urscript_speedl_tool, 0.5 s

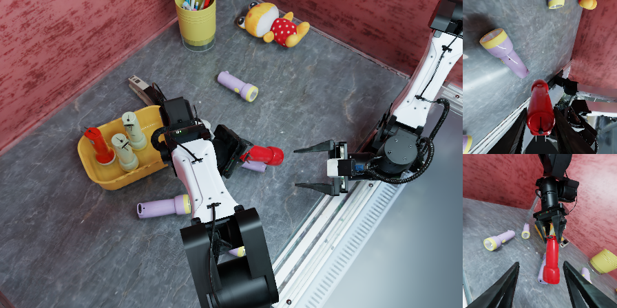R 145 701 382, -100 9 3, -2 -49 87, 61. L 28 716 428, 62 66 42, 46 -75 48, 35. Camera 862, 0 86 51, 100 0 0

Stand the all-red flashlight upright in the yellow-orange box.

speedl(in_tool([0.011, -0.004, -0.001, 0.01, 0.03, 0.00]), a=5) # right
rq_move(79) # right
speedl(in_tool([0.173, -0.017, -0.169, 0.79, 0.61, 0.59]), a=5) # left
rq_move(255) # left
